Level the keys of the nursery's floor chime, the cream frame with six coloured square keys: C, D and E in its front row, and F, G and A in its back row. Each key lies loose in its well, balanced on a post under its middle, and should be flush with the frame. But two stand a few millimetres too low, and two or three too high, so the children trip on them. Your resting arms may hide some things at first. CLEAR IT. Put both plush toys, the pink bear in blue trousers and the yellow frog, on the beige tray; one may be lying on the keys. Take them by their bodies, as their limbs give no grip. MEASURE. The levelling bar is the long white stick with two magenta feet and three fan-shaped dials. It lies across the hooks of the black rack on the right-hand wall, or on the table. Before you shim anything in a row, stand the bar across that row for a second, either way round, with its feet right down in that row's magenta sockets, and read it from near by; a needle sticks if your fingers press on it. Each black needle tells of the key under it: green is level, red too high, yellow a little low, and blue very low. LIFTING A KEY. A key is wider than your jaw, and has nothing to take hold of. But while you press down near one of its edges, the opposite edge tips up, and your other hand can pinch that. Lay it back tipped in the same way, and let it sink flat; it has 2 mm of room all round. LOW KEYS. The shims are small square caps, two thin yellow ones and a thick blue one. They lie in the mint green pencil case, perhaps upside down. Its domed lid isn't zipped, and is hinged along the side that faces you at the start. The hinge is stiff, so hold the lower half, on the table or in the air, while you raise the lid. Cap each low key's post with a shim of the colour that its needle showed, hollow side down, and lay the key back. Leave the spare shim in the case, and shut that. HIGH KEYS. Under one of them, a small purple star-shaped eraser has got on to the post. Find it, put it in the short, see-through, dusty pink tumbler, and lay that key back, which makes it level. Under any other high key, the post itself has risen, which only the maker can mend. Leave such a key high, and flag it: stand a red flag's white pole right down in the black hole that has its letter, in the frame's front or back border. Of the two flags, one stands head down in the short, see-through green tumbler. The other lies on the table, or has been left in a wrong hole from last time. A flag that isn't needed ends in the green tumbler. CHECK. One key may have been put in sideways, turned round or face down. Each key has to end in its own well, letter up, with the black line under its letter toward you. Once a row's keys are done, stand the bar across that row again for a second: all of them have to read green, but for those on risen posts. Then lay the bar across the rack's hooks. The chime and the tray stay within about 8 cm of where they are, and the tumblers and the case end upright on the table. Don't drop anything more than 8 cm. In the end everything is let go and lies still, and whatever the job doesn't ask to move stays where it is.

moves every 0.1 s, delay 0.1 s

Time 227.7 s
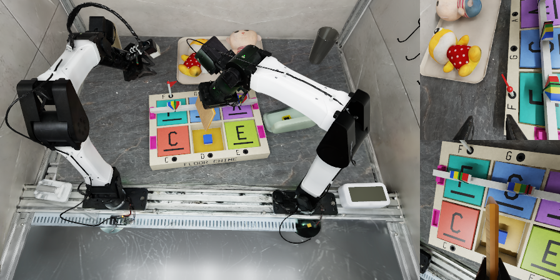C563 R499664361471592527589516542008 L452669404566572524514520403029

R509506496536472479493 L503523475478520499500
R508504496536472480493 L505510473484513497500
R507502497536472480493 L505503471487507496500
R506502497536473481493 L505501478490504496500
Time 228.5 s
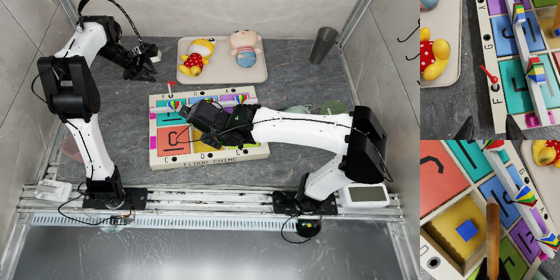C563 R502677349482577561538448576008 L453674400567574501496505400029

R502497497534475484493 L502504494495500499500
R501495497533476485493 L501504497497500499500
R501494497531479487493
R500492498529481489493
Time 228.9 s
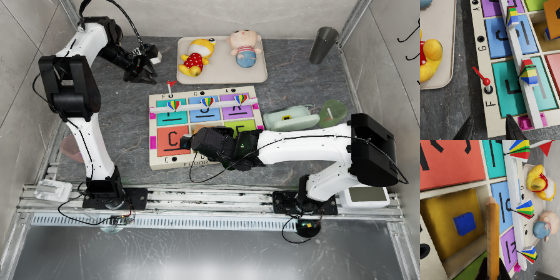C563 R503682345476564573502425566008 L453675398568573498496501400029

R499491500524486492493
R499492502520489495493
R499492503516493498493
R501494503513495499493
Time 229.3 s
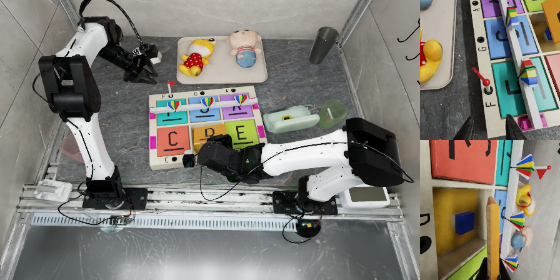C563 R503684344471554579483416551008 L453675398568573498496501400029

R501494503510497501493
R502495504508498501493
R503497503507499501493
R504500503506499501493
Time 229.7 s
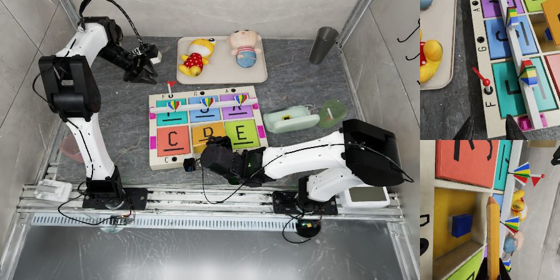C563 R502684344467550580480413546008 L453675398568573498496501400029

R505502503506500501493
R505502503505500500493
R504502503505501500493
R504503503505501500493
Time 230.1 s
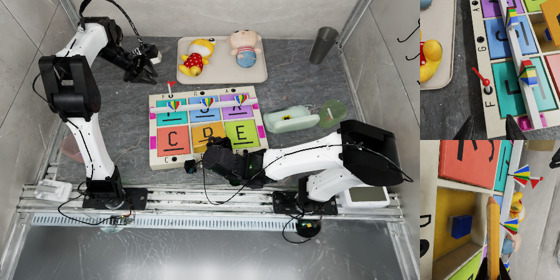C563 R502685344466548581478412543008 L453675398568573498496501400029

R505503503504501500493
R506502503503501501493
R506499503503502501493
R505499503503502501493
